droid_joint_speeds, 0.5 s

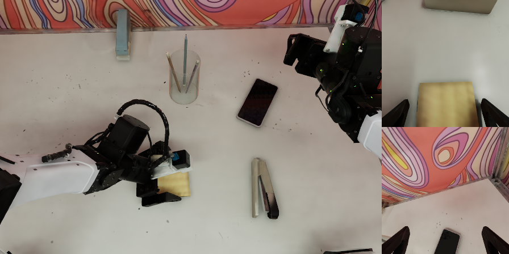R joints 3 83 56 5 3 17, 456 -293 231, 93 -1 -38, -11 -96 -25, 92. L joints -37 101 42 2 34 41, 231 9 19, 1 -72 -69, -100 -2 0, 91. Camera 0 5 723, 47 -5 -88, -3 -100 4

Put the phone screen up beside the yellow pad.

[0.24, 0.42, 0.32, -0.73, 0.32, 0.52, 0.00, 0.07, -0.35, -0.06, -0.08, -0.10, 0.00, 0.00]
